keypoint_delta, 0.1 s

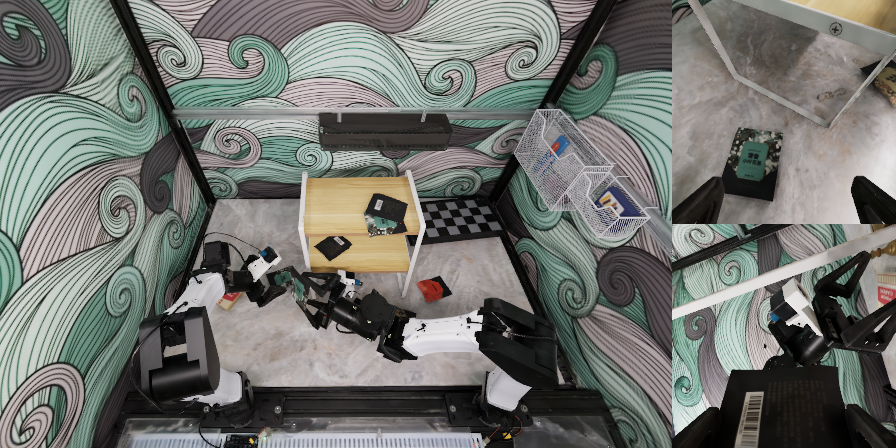R -76 649 345, -87 -6 49, -19 95 -23, 87. L -179 779 447, 64 63 43, 55 2 -84, 92. Camera 890, 0 76 64, 100 0 0

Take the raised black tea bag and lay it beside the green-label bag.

R500499501499505498501496501 L490482468528446532507449529
